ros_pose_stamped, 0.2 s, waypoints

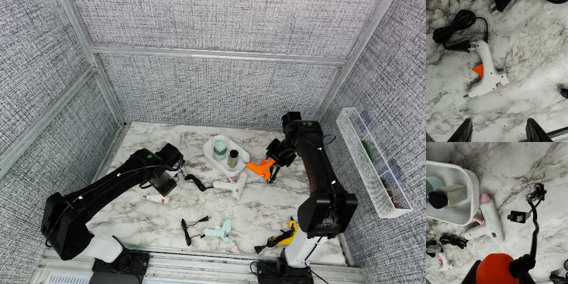R 363 -253 228, 19 21 -96, -57 -77 -28, 28. L 254 176 156, 21 6 -98, -58 -80 -17, 53. Camera -111 -30 879, 65 2 -76, 6 -100 2
right_pose: {position: {x: 0.3630, y: -0.2531, z: 0.2276}, orientation: {x: -0.939, y: 0.312, z: -0.059, w: 0.131}}
right_gripper: {position: 0.0280}
left_pose: {position: {x: 0.2545, y: 0.1755, z: 0.1557}, orientation: {x: -0.943, y: 0.314, z: -0.091, w: 0.060}}
left_gripper: {position: 0.0525}

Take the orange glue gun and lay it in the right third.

right_pose: {position: {x: 0.3674, y: -0.2867, z: 0.2094}, orientation: {x: -0.919, y: 0.375, z: -0.021, w: 0.116}}
right_gripper: {position: 0.0000}
left_pose: {position: {x: 0.2611, y: 0.1749, z: 0.1354}, orientation: {x: -0.949, y: 0.306, z: -0.061, w: 0.037}}
left_gripper: {position: 0.0537}
